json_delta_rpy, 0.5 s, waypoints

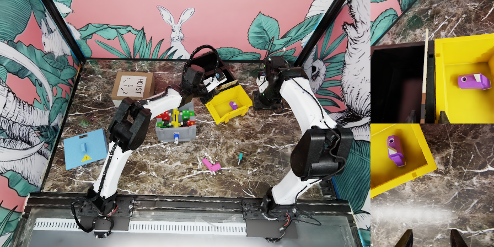R 365 -280 150, 20 1 -98, 4 -100 0, 36. L 485 -118 97, 43 -72 -54, -89 -42 -16, 24. Camera -97 6 875, 47 1 -88, 2 -100 0

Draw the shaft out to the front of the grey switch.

{"right": {"position": {"x": -39.1, "y": 47.9, "z": 1.0}, "rotation": {"roll": 0.8, "pitch": -9.3, "yaw": -0.9}}, "left": {"position": {"x": -8.2, "y": 35.7, "z": 54.8}, "rotation": {"roll": -1.7, "pitch": -2.4, "yaw": 0.0}, "grip": 0.26}}
